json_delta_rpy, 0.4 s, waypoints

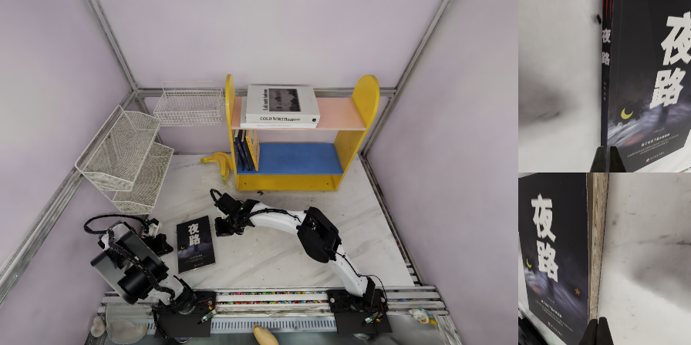R 240 210 54, -2 57 -82, 31 -78 -55, 0. L 178 399 50, 23 -41 -88, 25 -85 46, 0. Camera -117 50 893, 63 -1 -78, -1 -100 0

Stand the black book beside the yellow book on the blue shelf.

{"right": {"position": {"x": -7.5, "y": 1.6, "z": -9.9}, "rotation": {"roll": -1.1, "pitch": 1.1, "yaw": 1.5}}, "left": {"position": {"x": 1.3, "y": -0.7, "z": 1.4}, "rotation": {"roll": -1.0, "pitch": -0.6, "yaw": -0.1}}}
